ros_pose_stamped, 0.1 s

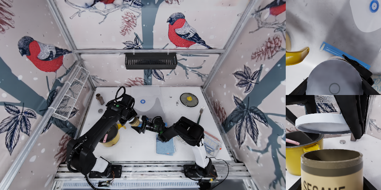R 288 123 114, 28 96 -2, 96 -28 -1, 70. L 292 155 181, 30 -14 -94, 53 -80 29, 74. Camera -98 64 897, 64 0 -77, -1 -100 0
right_pose: {position: {x: 0.2884, y: 0.1232, z: 0.1140}, orientation: {x: -0.573, y: -0.423, z: -0.559, w: 0.423}}
right_gripper: {position: 0.0697}
left_pose: {position: {x: 0.2917, y: 0.1548, z: 0.1811}, orientation: {x: 0.940, y: 0.296, z: 0.126, w: 0.116}}
left_gripper: {position: 0.0737}

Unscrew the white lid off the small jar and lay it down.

right_pose: {position: {x: 0.2894, y: 0.1232, z: 0.1118}, orientation: {x: -0.577, y: -0.424, z: -0.558, w: 0.421}}
right_gripper: {position: 0.0286}
left_pose: {position: {x: 0.2919, y: 0.1548, z: 0.1811}, orientation: {x: 0.940, y: 0.296, z: 0.126, w: 0.116}}
left_gripper: {position: 0.0326}
